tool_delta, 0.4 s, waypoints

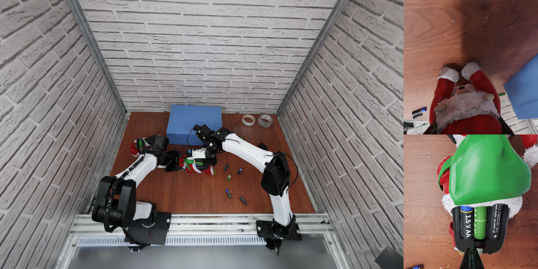R 47 766 406, -23 97 2, -5 -3 100, 3. L -79 796 409, 55 79 26, -8 -26 96, 49. Camera 886, 3 79 61, 100 -4 0

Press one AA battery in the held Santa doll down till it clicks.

R528494502496526500501 L500500500500500500490
